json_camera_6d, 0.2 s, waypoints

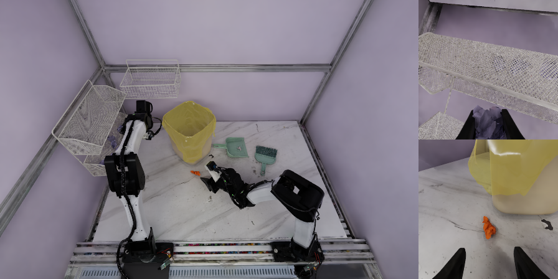R -12 174 923, -70 -21 68, 65 -60 48, 55. L -420 -48 919, -81 12 57, -16 90 -41, 24. Camera 904, 0 -63 -78
{"right": {"position": [-0.012, 0.174, 0.923], "rotation": [-0.303, -0.774, -0.556, 0.646, -0.596, 0.478], "gripper": 0.055}, "left": {"position": [-0.420, -0.048, 0.919], "rotation": [0.563, 0.427, 0.707, -0.161, 0.896, -0.414], "gripper": 0.024}}

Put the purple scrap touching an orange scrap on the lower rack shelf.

{"right": {"position": [-0.012, 0.174, 0.923], "rotation": [-0.303, -0.774, -0.556, 0.646, -0.596, 0.478], "gripper": 0.055}, "left": {"position": [-0.438, -0.061, 0.948], "rotation": [0.623, 0.401, 0.671, -0.150, 0.904, -0.400], "gripper": 0.003}}
